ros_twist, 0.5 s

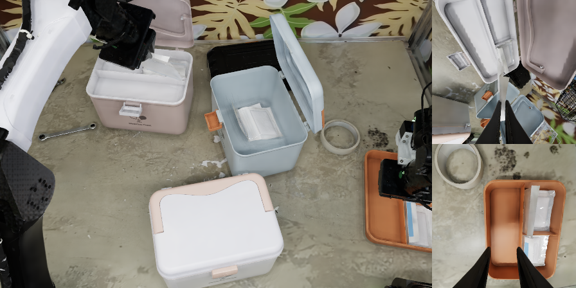R 244 -350 75, 29 -7 -96, -21 -98 0, 43. L 443 125 263, 42 -26 -87, 79 -38 49, 9. Camera -98 16 789, 54 -2 -84, -3 -100 0

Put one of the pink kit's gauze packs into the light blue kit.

right_twist: {linear: {x: 0.000, y: 0.000, z: 0.000}, angular: {x: 0.00, y: 0.00, z: 0.00}}
right_gripper: {position: 0.043}
left_twist: {linear: {x: -0.040, y: -0.110, z: -0.002}, angular: {x: -0.06, y: -0.07, z: -0.44}}
left_gripper: {position: 0.000}
